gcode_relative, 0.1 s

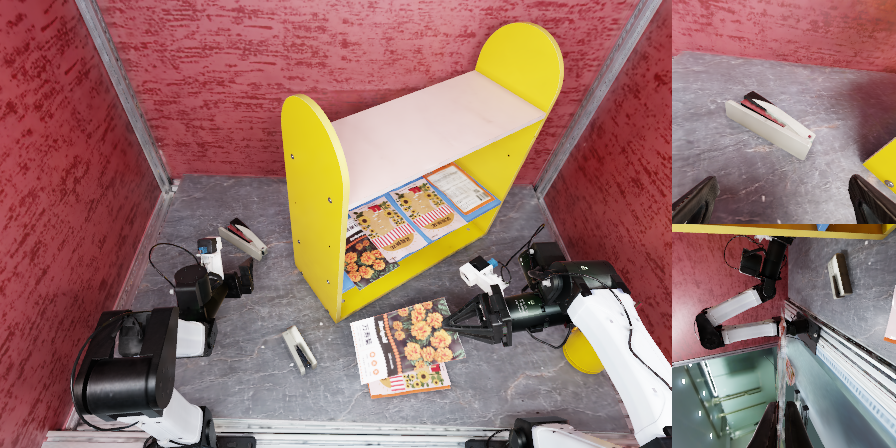R 157 -137 264, -5 94 -34, -1 -34 -94, 4. L 388 305 94, 94 -13 -32, -8 -99 15, 88. Camera -133 64 871, 64 -1 -77, 1 -100 2

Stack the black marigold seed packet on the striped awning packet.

T1 G91 G1 X1.7 Y-1.7 Z-7.9 A-0.4 B-0.2 C-0.1 S0.0
